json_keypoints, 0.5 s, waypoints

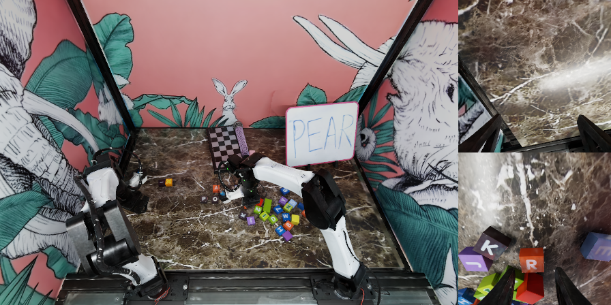R 303 -6 36, -1 -2 -100, 98 19 -1, 47. L 248 424 100, 8 -3 -100, -34 -94 0, 92. Camera -123 87 863, 64 -2 -77, -1 -100 2
{"right": {"points": [303.9, -3.7, 155.8, 269.9, -12.3, 36.2, 335.7, 0.4, 35.4]}, "left": {"points": [239.4, 427.1, 219.5, 229.3, 371.1, 99.9, 267.6, 476.2, 99.8]}}

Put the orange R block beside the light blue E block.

{"right": {"points": [300.3, -3.9, 129.8, 265.6, -12.4, 10.3, 332.0, 0.5, 9.3]}, "left": {"points": [239.5, 426.9, 218.8, 229.2, 370.6, 99.2, 268.6, 476.4, 99.2]}}
